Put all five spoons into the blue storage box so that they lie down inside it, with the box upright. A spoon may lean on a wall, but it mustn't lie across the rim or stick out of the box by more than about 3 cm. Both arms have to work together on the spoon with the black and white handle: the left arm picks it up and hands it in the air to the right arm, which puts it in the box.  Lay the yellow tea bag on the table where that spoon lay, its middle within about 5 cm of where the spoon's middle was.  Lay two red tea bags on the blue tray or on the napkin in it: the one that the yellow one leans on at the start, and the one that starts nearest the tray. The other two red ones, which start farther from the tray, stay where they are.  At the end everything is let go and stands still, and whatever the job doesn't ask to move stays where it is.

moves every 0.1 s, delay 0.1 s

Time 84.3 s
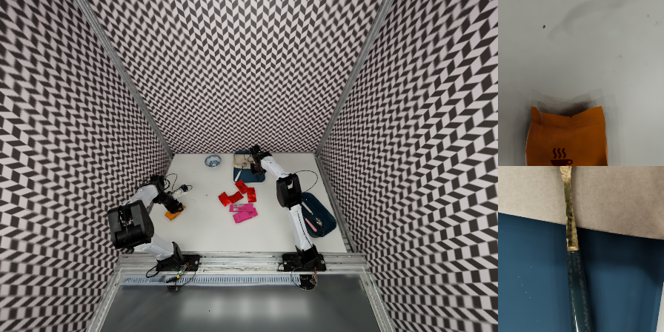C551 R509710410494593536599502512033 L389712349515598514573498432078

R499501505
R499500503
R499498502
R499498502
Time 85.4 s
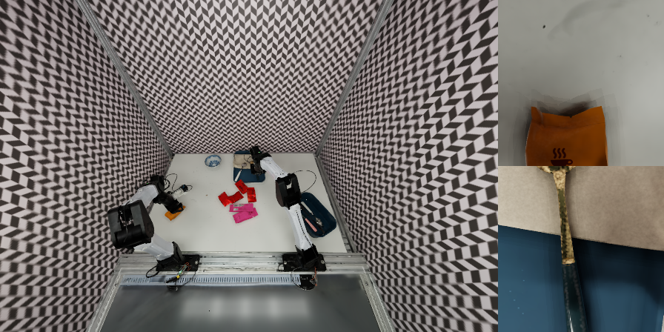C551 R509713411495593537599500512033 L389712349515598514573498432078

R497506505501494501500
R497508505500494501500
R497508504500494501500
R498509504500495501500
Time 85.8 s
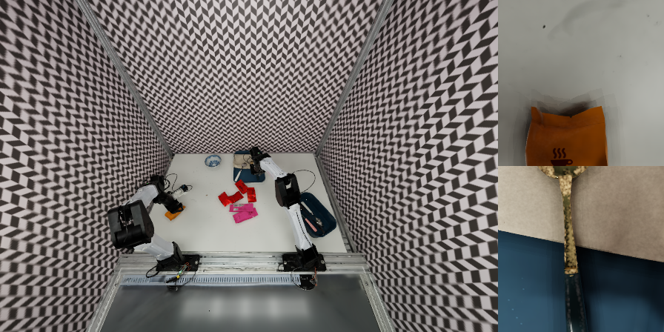C551 R508715412495592538599499515033 L389712349515598514573498432078

R498508505500495501500
R498507505500495501500
R498508505500496501500
R498508505500496502500
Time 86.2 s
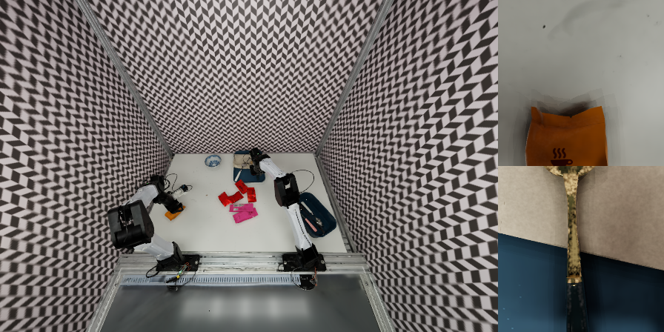C551 R508718413495593537598499518033 L389712349515598514573498432078

R498506506500497502500
R498505506500497502500
R498506506500497502500
R499506504500497502500
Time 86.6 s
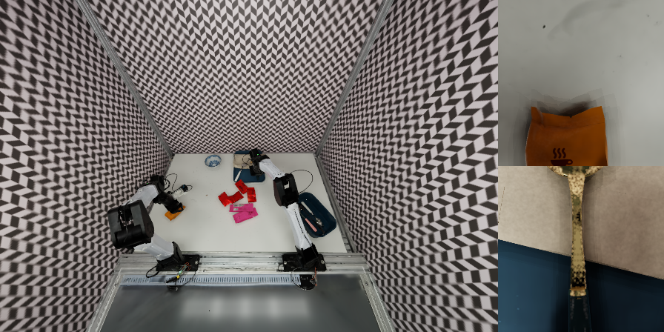C551 R507720414494593537598499519033 L389712349515598514573498432078

R499507504500498502500
R499508504
R499509503
R500510502
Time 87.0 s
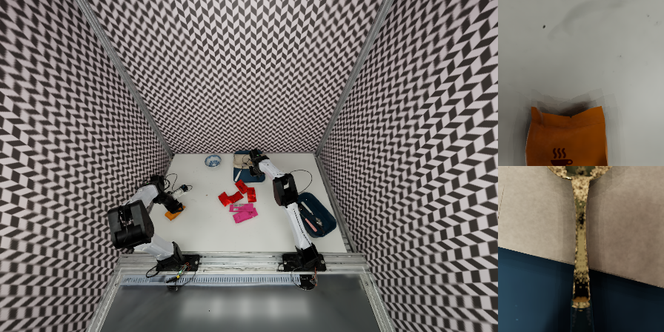C551 R507722415494592538598499520033 L389712349515598514573498432078

R500500500500500500500
R500500500
hold
hold
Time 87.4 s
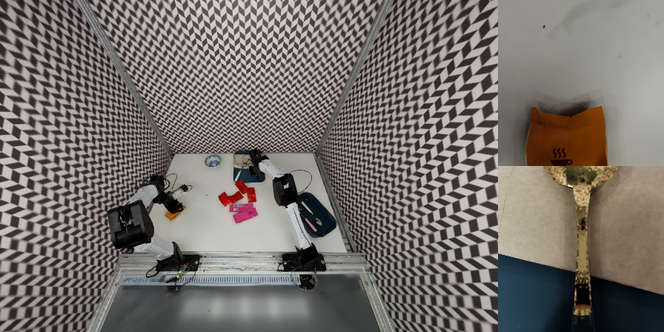C551 R506722416493592539598499520033 L389712349515598514573498432078

hold
R501501498
R501501498
hold
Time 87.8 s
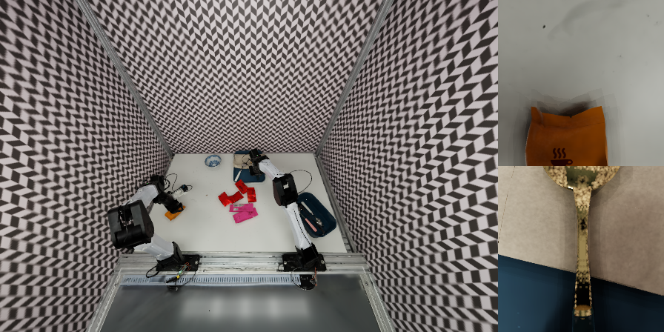C551 R506722416493592538598499520033 L389712349515598514573498432078

hold
R500501500500500501466
R500501500500500501466
R500501500500500501486
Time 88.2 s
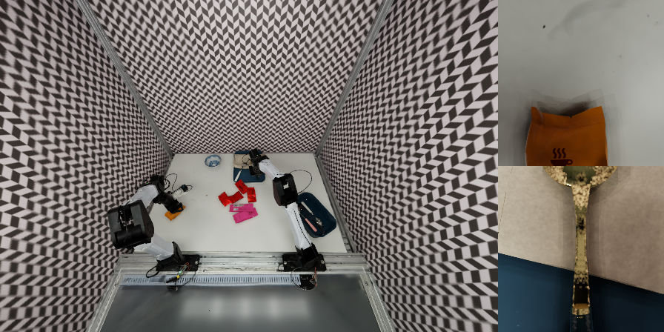C551 R507722415493592538598499519013 L389712349515598514573498432078

R500501500500500501488
R501501500500500501488
R500501500500500501488
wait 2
R500494501
R500487503
R499472505
R498458508
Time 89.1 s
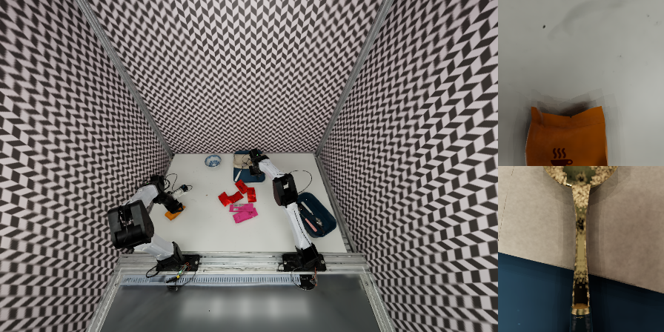C551 R506720416493592538598499520013 L389712349515598514573498432078

R504448492
R513446472
R525452451495499498490
R530440448499498499490
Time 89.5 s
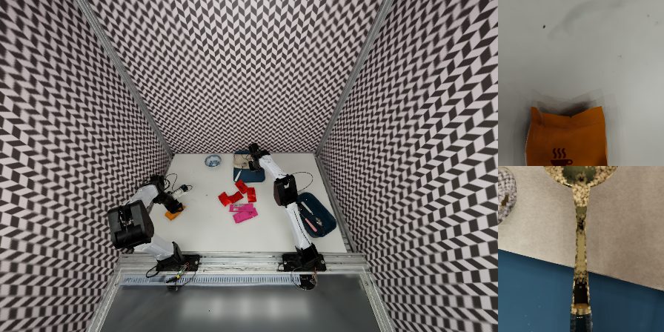C551 R507711414494593537598499520013 L389712349515598514573498432078

R530438458504496502490
R529445468507495503490
R529460473507495503490
R520476483505496502490
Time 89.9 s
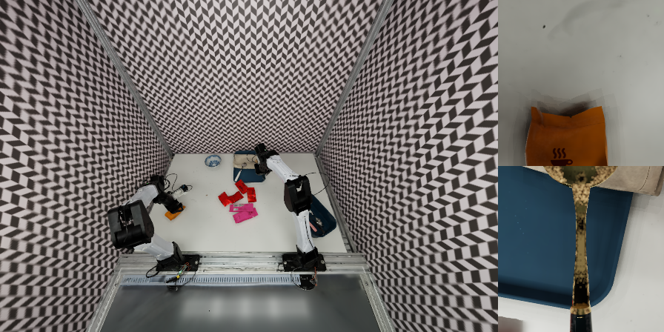C551 R516698398494594534598499521013 L389712349515598514573498432078

R518482481504495502490
R520481479505494503490
R526479470505493503490
R521474481507495503490
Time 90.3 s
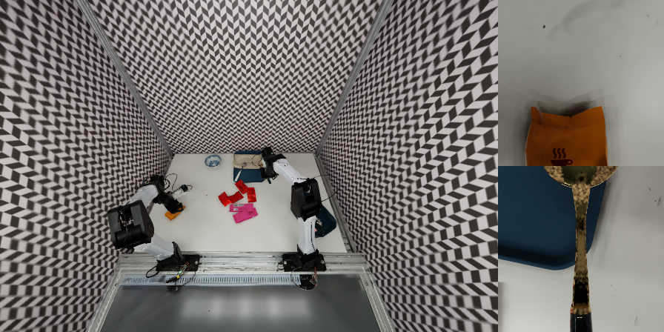C551 R524698390493595531597499524013 L389712349515598514573498432078

R519472484508494503490
R519476481507493502490
R525483470505493502490
R519482477504494502490
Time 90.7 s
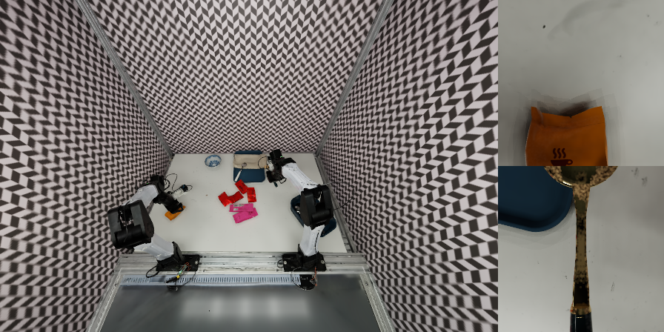C551 R532695382491594533596500527013 L389712349515598514573498432078

R520480479505494502490
R520481478505493502490
R526486467504492502490
R520485475504493501490
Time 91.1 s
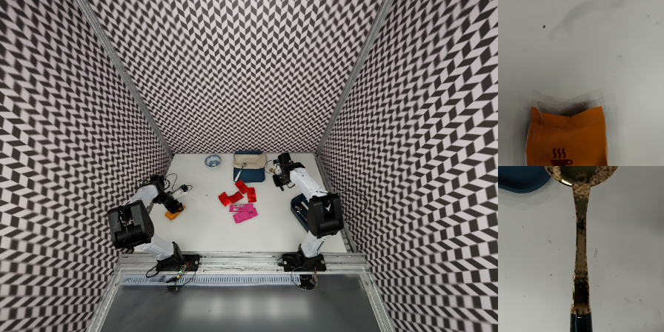C551 R540694375489594533596500530013 L389712349515598514573498432078

R519484476504493501490
R519486474504492502490
R524490464502492502490
R519489472502493501490
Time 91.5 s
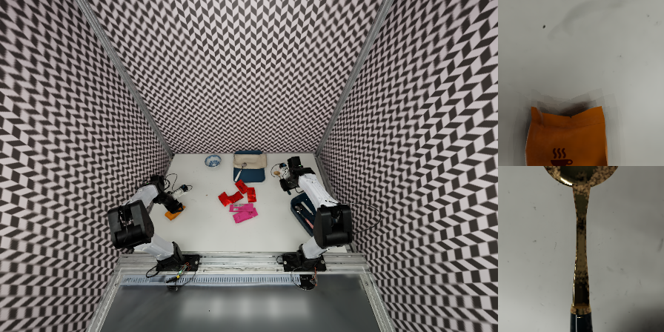C551 R548692367488593534595501533013 L389712349515598514573498432078

R517487472502492501490
R518490470502491501490
R523493461501491502490
R517492468501493502490
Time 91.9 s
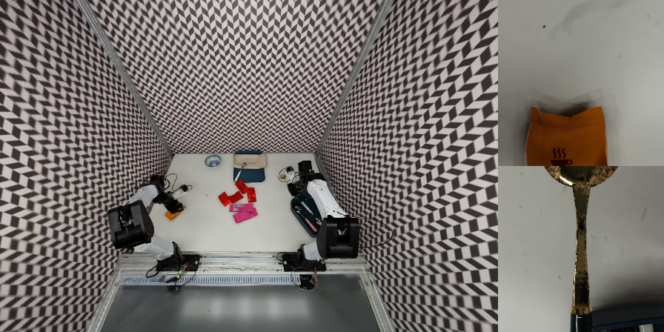C551 R556690359486593535593500536013 L389712349515598514573498432078

R514491469501492502490
R515492468501491502490
R520494461500490502490
R514494468501492502490
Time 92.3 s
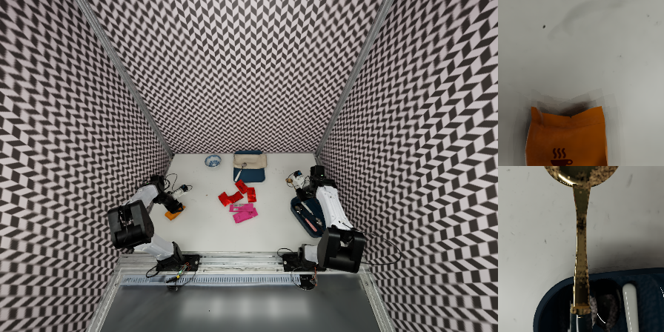C551 R564689351485593535593501538013 L389712349515598514573498432078

R511494468501490502490
R512495466501489502490
R518494461500490503490
R510494468501491502490
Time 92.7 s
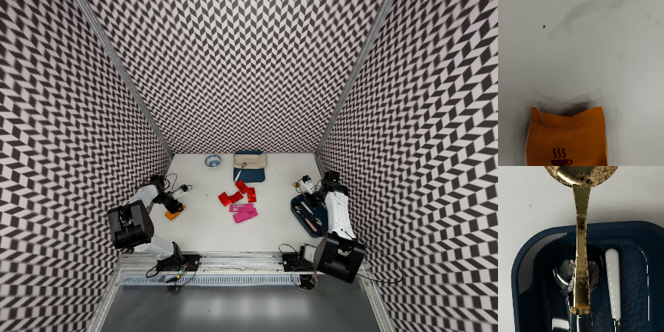C551 R573687343485592535592500540013 L389712349515598514573498432078

R505502469501489503490
R505510469501488503490
R511515465501490503490
R506525474501491502490
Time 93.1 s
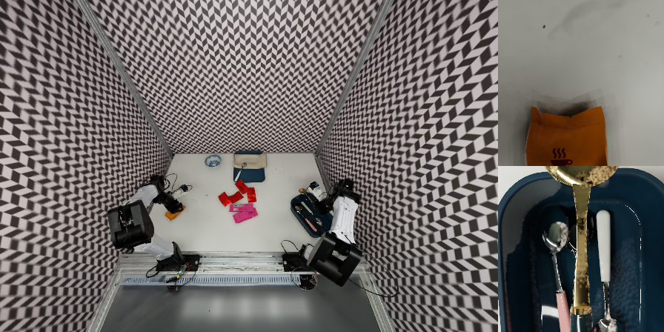C551 R581690334483593533590501543013 L389712349515598514573498432078

R497532484503491502490
R492536493504491502490
R494524499505494501490
R498519504506496500490
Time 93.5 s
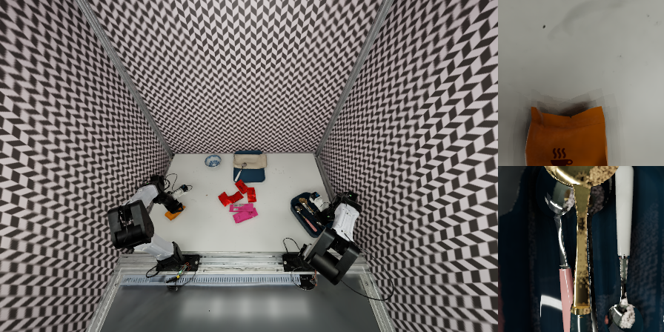C551 R582701327480593530588504547013 L389712349515598514573498432078

R499516505505497500490
R496518503504497502490
R496516502503498502490
R496513502504498502490
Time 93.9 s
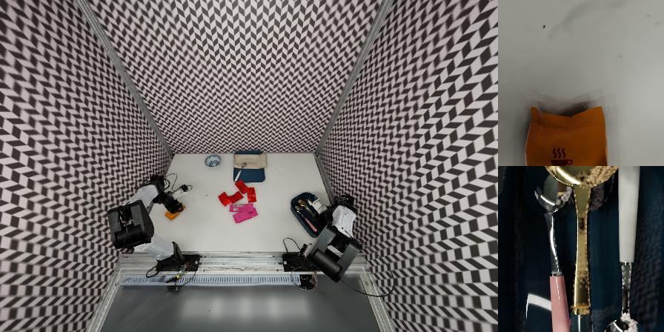C551 R583708328480593531587503549013 L389712349515598514573498432078

R495510501504498502490
R495508501503498502490
R494507501503498502490
R494507500503499502490
